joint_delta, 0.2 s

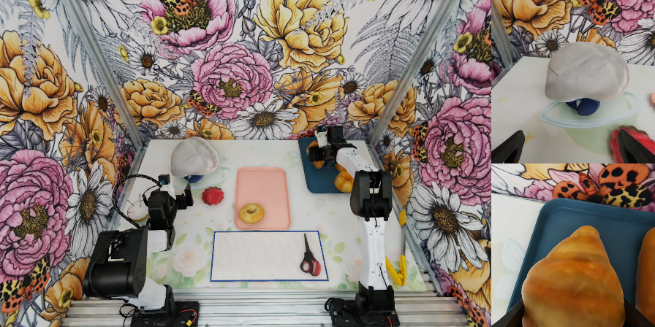R joints 1 144 119 -24 -6 -8, 637 -278 47, 66 12 -75, 18 -98 1, 77. L joints 3 88 22 50 3 -3, 399 319 120, 96 1 -27, 3 -100 6, 93. Camera -131 53 886, 65 0 -76, 0 -100 -1

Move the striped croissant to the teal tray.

R501528522517490496495 L500500500500500500501
